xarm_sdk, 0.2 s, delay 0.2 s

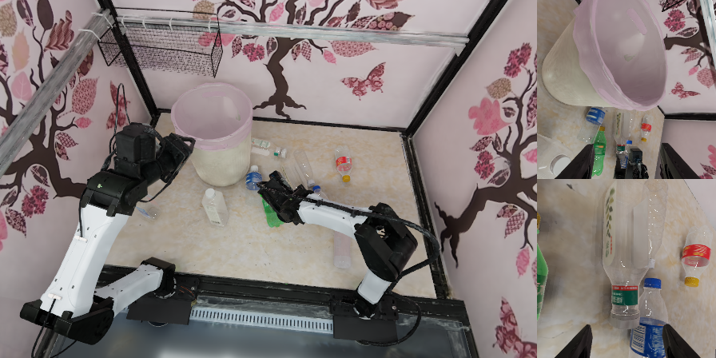R 309 -88 103, 67 -21 -71, 37 -73 57, 56. L 278 231 359, 83 -22 -52, 32 -56 76, 53. Camera -156 -14 935, 54 3 -84, 9 -100 2
right.set_servo_cartesian([308.7, -87.7, 102.5, 141.1, -24.7, 45.1])
right.set_gripper_position(533)
left.set_servo_cartesian([278.3, 231.2, 358.9, 124.2, -23.1, 59.9])
left.set_gripper_position(508)

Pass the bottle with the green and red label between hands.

right.set_servo_cartesian([339.5, -107.6, 59.1, 137.5, -23.1, 45.5])
right.set_gripper_position(521)
left.set_servo_cartesian([278.6, 231.9, 364.1, 123.3, -23.4, 60.6])
left.set_gripper_position(509)
